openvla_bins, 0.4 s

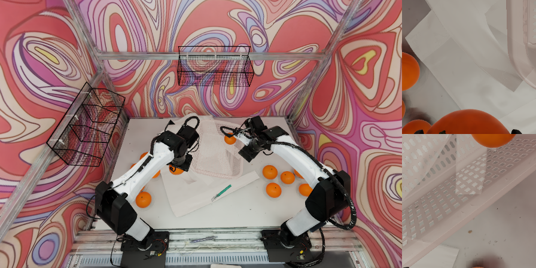R 238 76 850, -2 27 96, 68 -70 21, 86. L -102 136 779, -10 42 90, 95 31 -3, 60. Camera 881, 0 -63 -77

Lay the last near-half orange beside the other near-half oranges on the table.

68 78 168 160 142 126 238 72 170 173 119 101 104 146
